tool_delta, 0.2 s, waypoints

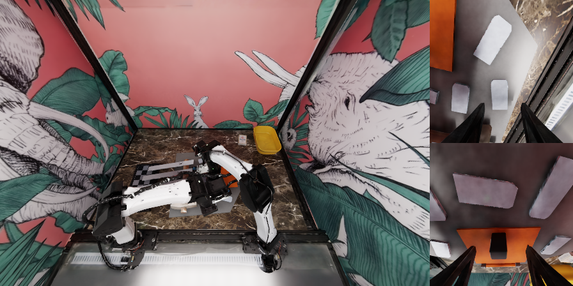R 14 701 349, 15 99 3, -7 -2 100, 73. L -20 699 186, 14 99 4, 33 -1 -94, 54. Camera 796, 1 77 64, 100 -1 0

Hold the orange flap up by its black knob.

R497494503503496497499 L501500500500500500499
